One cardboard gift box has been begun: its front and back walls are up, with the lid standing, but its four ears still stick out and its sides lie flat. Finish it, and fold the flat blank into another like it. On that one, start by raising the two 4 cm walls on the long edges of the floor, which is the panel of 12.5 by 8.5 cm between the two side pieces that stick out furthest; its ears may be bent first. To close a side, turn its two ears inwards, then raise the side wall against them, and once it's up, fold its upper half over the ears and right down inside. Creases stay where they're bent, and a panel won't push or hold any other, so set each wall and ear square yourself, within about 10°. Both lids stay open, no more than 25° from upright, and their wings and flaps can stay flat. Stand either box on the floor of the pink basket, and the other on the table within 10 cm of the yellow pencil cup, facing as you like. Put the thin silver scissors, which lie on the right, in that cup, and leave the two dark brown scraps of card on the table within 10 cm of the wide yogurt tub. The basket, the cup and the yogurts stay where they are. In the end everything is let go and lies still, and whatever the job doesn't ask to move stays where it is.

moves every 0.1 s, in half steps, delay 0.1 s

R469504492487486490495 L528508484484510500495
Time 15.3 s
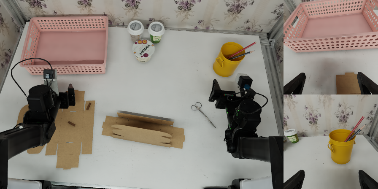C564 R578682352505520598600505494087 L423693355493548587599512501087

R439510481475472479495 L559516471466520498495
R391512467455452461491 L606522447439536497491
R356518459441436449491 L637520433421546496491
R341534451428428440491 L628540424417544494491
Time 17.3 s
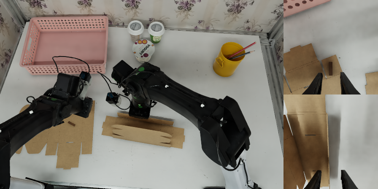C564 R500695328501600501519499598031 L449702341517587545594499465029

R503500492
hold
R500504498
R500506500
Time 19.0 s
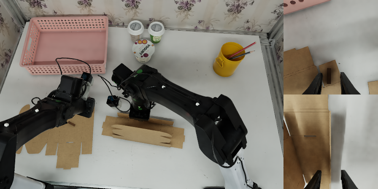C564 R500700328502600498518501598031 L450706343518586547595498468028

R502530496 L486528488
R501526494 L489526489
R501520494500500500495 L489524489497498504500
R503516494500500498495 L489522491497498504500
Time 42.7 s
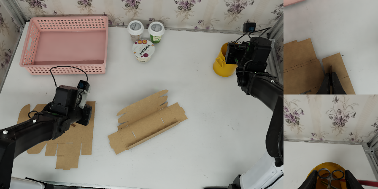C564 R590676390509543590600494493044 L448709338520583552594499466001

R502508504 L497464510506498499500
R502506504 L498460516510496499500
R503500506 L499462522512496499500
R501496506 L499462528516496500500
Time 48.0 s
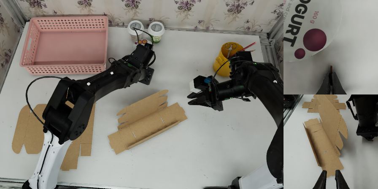C564 R537678330421561495492498600010 L504710379523582552591500459001

R493474463491488509495
R497474474493494509495
R498476482493498507500
R498476484493498507500
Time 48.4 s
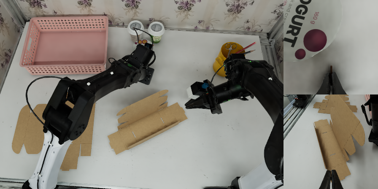C564 R537678327421560490486498599000 L504710379523582552591500459001

R498478486491500507500
R497482488493500507500
R497490488493500505500
R499494492
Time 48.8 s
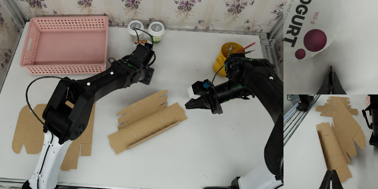C564 R536676325419558488485499599000 L504710379523582552591500459001

hold
hold
hold
hold
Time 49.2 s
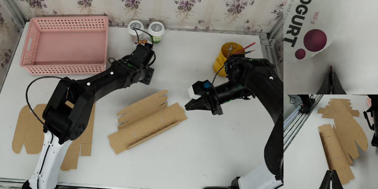C564 R536675324419557487485501599000 L504710379523582552591500459001

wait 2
L500498500500502500520
L500498500500502500520
L500498500500502500513
hold
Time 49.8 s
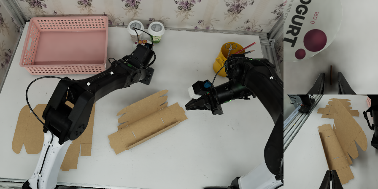C564 R536675325419557487485501599000 L504710379523582552591500459020

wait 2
L502474496
L499452494
L488448485500502500528
L477442481502502500528
L459442463504502498516
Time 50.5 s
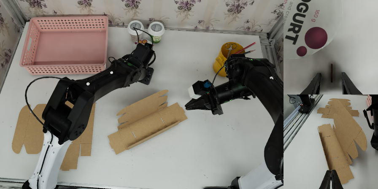C564 R536675325419557487485501599000 L503708378523583551591500459040

L441448447
L428460442504504498500
L427462450505504495500
L432464454507504495500
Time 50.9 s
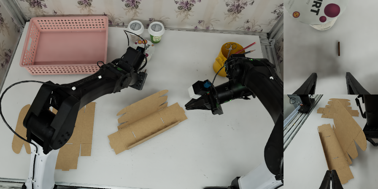C564 R536675325419557487485501599000 L494704369522584550591501459048

L436466453507506495500
L438468451507506495500
L437472449507506495500
L451474462505506495500
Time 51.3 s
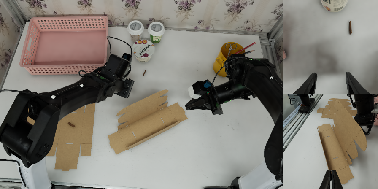C564 R536675325419557487485501599000 L482702360522584550591501458048

L451478460505506495500
L449480458505506495500
L437486443503506496500
L448486456503506496500
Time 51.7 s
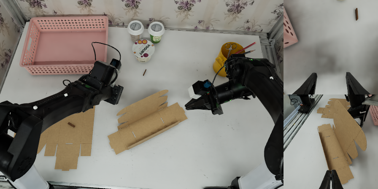C564 R536675325419557487485501599000 L471701352523583550590500457048

L451486458505506495500
L448490454505508495500
L436494441504508498500
L450492454504508498500
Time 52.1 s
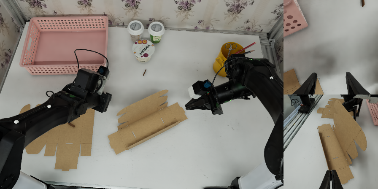C564 R536675325419557487485501599000 L463700346524583550590500457048

L454492455504508498500
L452498450502508498500
L438504435500508498500
L451502446500508498500
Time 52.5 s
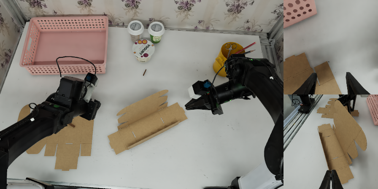C564 R536675325419557487485501599000 L454699339525582551590500456048

L453506445500510498500
L455512443498510498500
L450516438496510498500
L459512443498510498500
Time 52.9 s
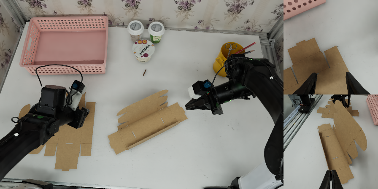C564 R536675325419557487485501599000 L444699333525581552590501456048

L476510455498512498500
L483514460496510498500
L487516463496510497500
L487516463496508497500
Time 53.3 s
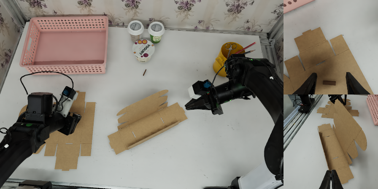C564 R536675325419557487485501599000 L438699328526581552589501455048

L490514465496508497500
L494512468498508496500
L494512470498508496500
L494514470498506496500
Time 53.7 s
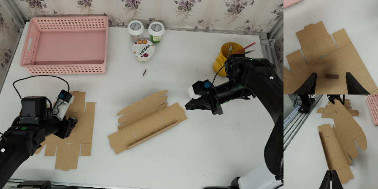C564 R536675325419557487485501599000 L435700325527581552589501454048

L495512472498506496500
L501510476498506496500
L506510479498506496500
L508508481496506497500
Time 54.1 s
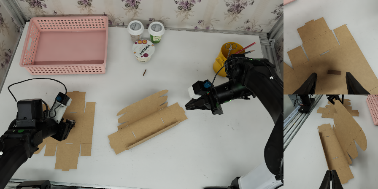C564 R536675325419557487485501599000 L433701324527581552588501453048

L508508483496504497500
L508508483496504497500
L506506485
L506506487
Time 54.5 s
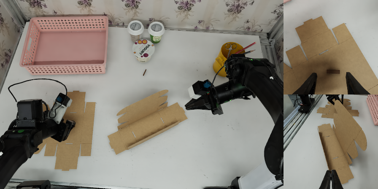C564 R536675325419557487485501599000 L434701323527581551588500452048

L505506489
L501504494
hold
hold
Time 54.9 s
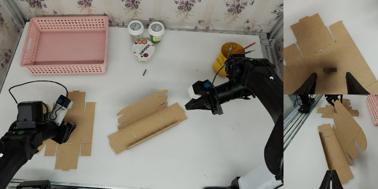C564 R536675325419557487485501599000 L434702322529582550587499451048

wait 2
L498512502
L498522504502498500500
L499528506
L499526508502496500500
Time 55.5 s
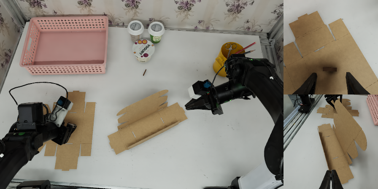C564 R536675325419557487485501599000 L434705320529582549587498451048

L498516514
L498512514
L495514511
L495518507
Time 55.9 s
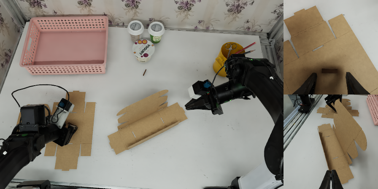C564 R536675325419557487485501599000 L434707321529582550587499451048

L495518505
L497512506
L497504508
L498504504
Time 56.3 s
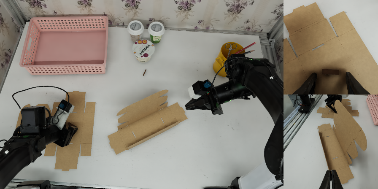C564 R536675325419557487485501599000 L434709321529581551588499452048

L498504502
L498504502
L498504504
L498504502
L498504502
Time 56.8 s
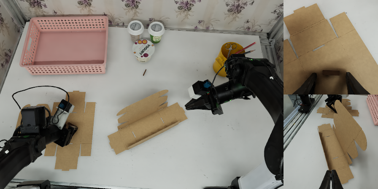C564 R536675325419557487485501599000 L434709322529581551588499452048

L498504498
L500504498
L500504496
L500504496
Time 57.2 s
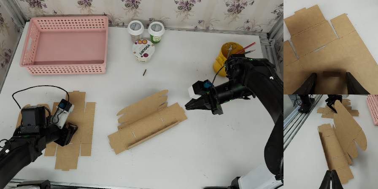C564 R536675325419557487485501599000 L434709322529581552588499452048

L500504496
L500504496
L498504496
L498504496
L498504496
L500504496
L498504496
L498504496
L498504496
L500502498498500500495
L500502498498500500495
L500502498498500500491
